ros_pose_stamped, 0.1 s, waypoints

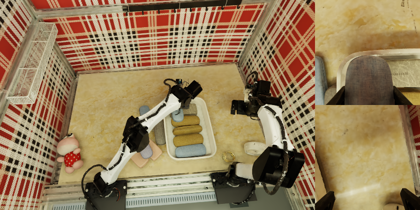R 297 -390 167, 39 -9 -92, -22 -98 0, 92. L 391 -72 129, 49 6 -87, -5 -99 -9, 61. Camera -115 46 977, 51 -2 -86, -7 -100 -2
right_pose: {position: {x: 0.2966, y: -0.3903, z: 0.1674}, orientation: {x: 0.974, y: -0.107, z: 0.201, w: 0.023}}
right_gripper: {position: 0.0920}
left_pose: {position: {x: 0.3908, y: -0.0719, z: 0.1291}, orientation: {x: -0.967, y: 0.034, z: -0.250, w: 0.040}}
left_gripper: {position: 0.0606}

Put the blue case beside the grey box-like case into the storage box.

right_pose: {position: {x: 0.2966, y: -0.3902, z: 0.1677}, orientation: {x: 0.974, y: -0.106, z: 0.199, w: 0.022}}
left_pose: {position: {x: 0.3854, y: -0.0624, z: 0.1191}, orientation: {x: -0.959, y: 0.052, z: -0.258, w: 0.103}}
left_gripper: {position: 0.0196}
